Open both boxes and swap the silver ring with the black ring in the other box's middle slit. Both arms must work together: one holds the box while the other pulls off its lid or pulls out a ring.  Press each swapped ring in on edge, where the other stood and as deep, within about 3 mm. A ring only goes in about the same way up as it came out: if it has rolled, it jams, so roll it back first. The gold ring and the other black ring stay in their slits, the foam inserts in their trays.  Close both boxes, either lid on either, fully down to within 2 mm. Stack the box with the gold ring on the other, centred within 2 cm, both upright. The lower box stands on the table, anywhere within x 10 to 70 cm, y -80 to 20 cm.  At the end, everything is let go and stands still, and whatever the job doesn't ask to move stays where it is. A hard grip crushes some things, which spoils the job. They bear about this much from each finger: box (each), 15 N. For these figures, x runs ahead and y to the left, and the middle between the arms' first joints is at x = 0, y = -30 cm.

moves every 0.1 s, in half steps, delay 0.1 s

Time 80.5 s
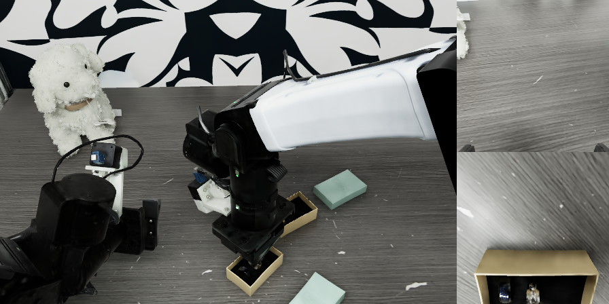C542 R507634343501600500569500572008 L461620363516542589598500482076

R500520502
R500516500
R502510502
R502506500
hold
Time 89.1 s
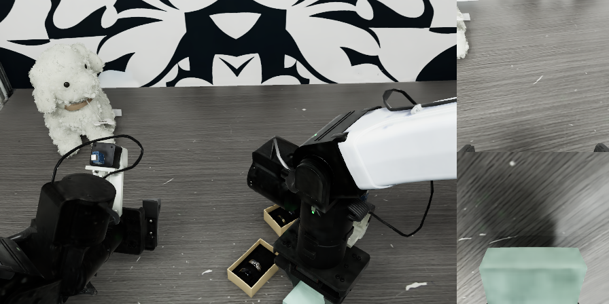C542 R526633328501600499574499432050 L461620363516542589598500482076

R502450496
R498452500
R467452528503502514500
R437452555505506528500
R414458573506506536500
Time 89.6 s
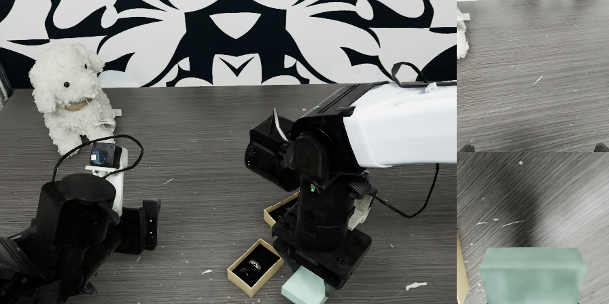C542 R524625330499600499573500432050 L461620363516542589598500482076

R402470577506506540500
R419502556504504532500
R440524537503502526500
R461530520501500518500
R475530511501500512500
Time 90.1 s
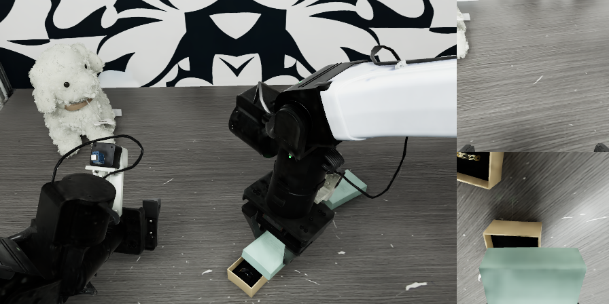C542 R513625341484599502570513429050 L461620363516542589598500482076

R480516507501500510500
R482506507500500508500
R484498505500500508500
R488498503500500506500
R490498503
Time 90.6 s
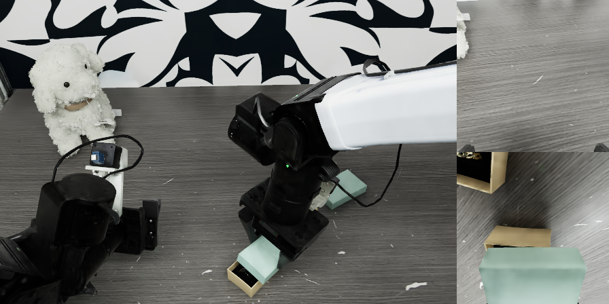C542 R511628342482598503569515430050 L461620363516542589598500482076

R490498501
R492498500
R494500500
hold
hold
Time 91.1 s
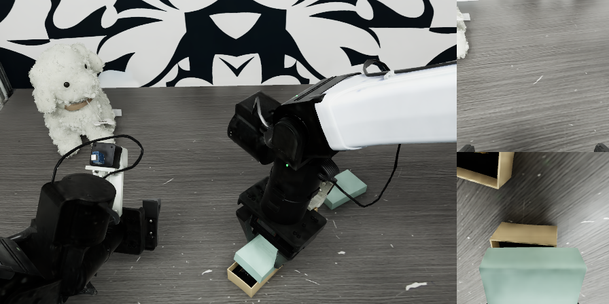C542 R510628342480598503569516430050 L461620363516542589598500482076

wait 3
R500506500
R500512502
R502516502
R502516502
R502514502
